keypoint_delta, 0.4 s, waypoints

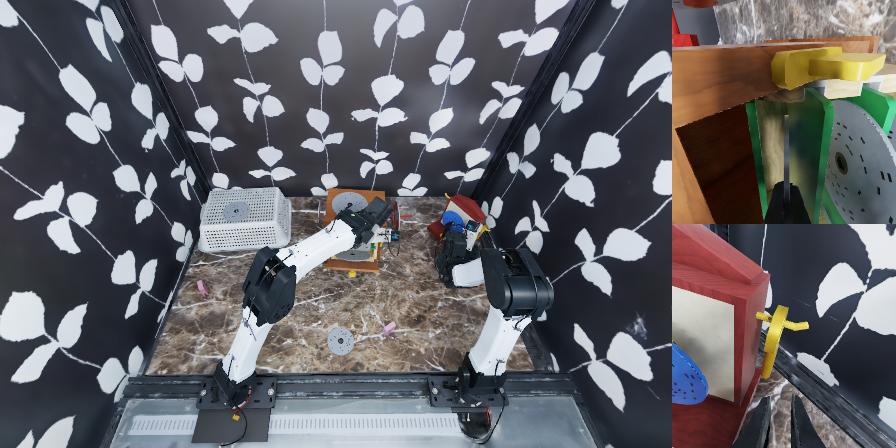R 483 754 546, 76 24 61, 65 -21 -73, 17. L 81 695 546, 3 77 64, -6 64 -77, 3. Camera 856, 1 77 64, 100 -1 0

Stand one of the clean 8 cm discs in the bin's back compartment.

R500500500503499497497501503 L500499500501507491502490511
